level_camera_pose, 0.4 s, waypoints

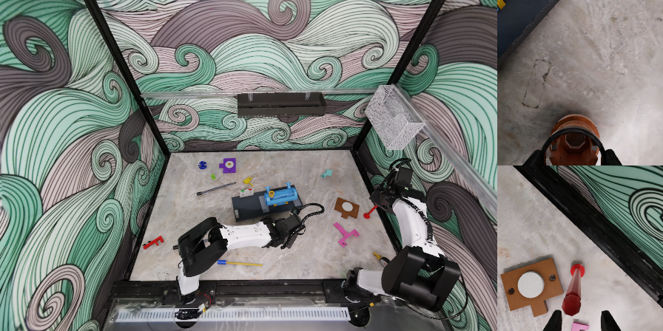R 526 734 402, 36 86 36, 70 1 -71, 30. L 142 851 328, 32 86 41, 79 -1 -61, 48. Camera 905, -2 77 64, 100 2 0
R632683351536586536570501429030 L536713332532586541579499439048

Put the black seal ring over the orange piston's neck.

L535714333532586540579499439043
